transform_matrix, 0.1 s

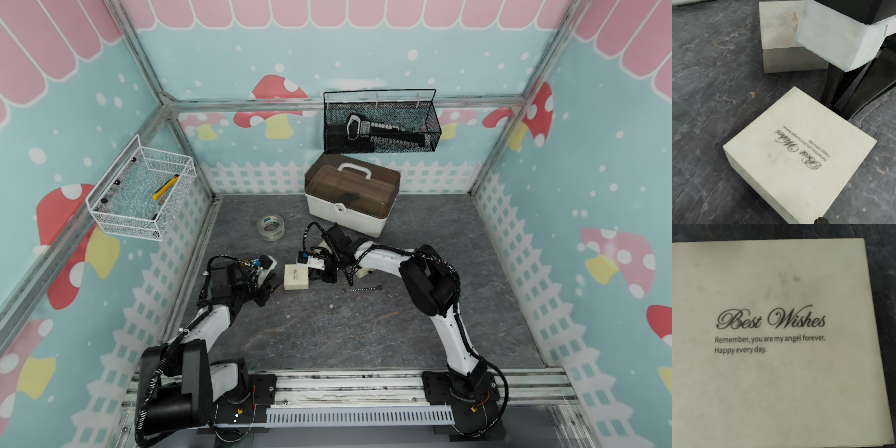R 332 115 28, -2 66 -75, 100 1 -1, 11. L 291 227 84, 61 -61 -51, -70 -71 1, 27. Camera -124 46 887, 62 -1 -78, -1 -100 1
right matrix: -0.004 1.000 -0.016 0.332 0.747 0.014 0.665 0.115 0.665 -0.009 -0.747 0.028; gripper: 0.011
left matrix: 0.371 -0.704 0.605 0.291 -0.356 -0.710 -0.608 0.227 0.858 0.010 -0.514 0.084; gripper: 0.027

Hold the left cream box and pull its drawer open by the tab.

right matrix: -0.008 1.000 -0.024 0.332 0.743 0.022 0.669 0.116 0.670 -0.013 -0.742 0.028; gripper: 0.008
left matrix: 0.373 -0.702 0.607 0.292 -0.356 -0.713 -0.605 0.225 0.857 0.010 -0.515 0.082
